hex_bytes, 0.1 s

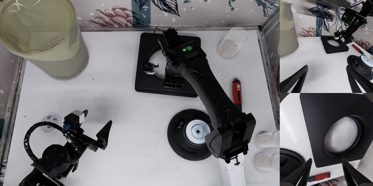R 118 737 314, 3 98 18, 11 -18 98, 77. L -148 651 124, 47 29 84, 88 -23 -41, 95. Camera 848, -1 95 31, 100 1 0

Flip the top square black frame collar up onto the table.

7FE7FB807800800800336800800800800800800000
